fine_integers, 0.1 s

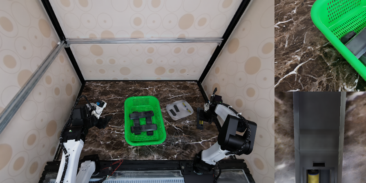R 297 -428 63, 21 -9 -97, -31 -95 2, 10. L 247 244 225, 69 -45 -57, -55 -83 -1, 74. Camera -129 65 881, 65 -1 -76, -1 -100 1
29659,-42816,6343,30277,-4771,3442,958,24737,24428,22538,24610,-7518,12960,7396

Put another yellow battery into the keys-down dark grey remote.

30584,-43673,7554,29988,-4915,5104,0,24733,24427,22527,24604,-7515,12969,7438
